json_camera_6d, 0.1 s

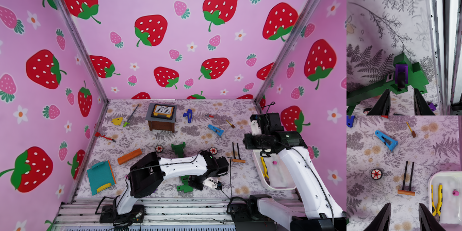R 359 123 756, 0 17 99, 100 -1 0, 41. L 100 326 793, -16 57 80, -35 73 -59, 32. Camera 885, -1 -64 -77
{"right": {"position": [0.359, 0.123, 0.756], "rotation": [-0.010, -0.986, 0.169, 1.000, -0.010, 0.001], "gripper": 0.041}, "left": {"position": [0.100, 0.326, 0.793], "rotation": [0.924, 0.374, -0.083, -0.348, 0.729, -0.590], "gripper": 0.032}}

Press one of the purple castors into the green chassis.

{"right": {"position": [0.359, 0.123, 0.756], "rotation": [-0.010, -0.986, 0.169, 1.000, -0.010, 0.001], "gripper": 0.042}, "left": {"position": [0.101, 0.322, 0.789], "rotation": [0.926, 0.365, -0.094, -0.347, 0.729, -0.591], "gripper": 0.032}}
